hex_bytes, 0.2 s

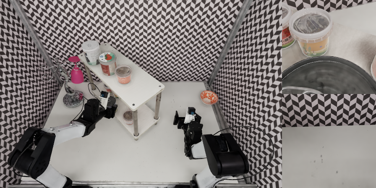R 247 756 485, 3 18 98, 100 0 -3, 90. L -187 742 538, 32 44 84, 93 0 -36, 73. Camera 883, -1 77 64, 100 1 0

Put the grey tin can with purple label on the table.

8008008008008008000007A78B56EE79C835820A48
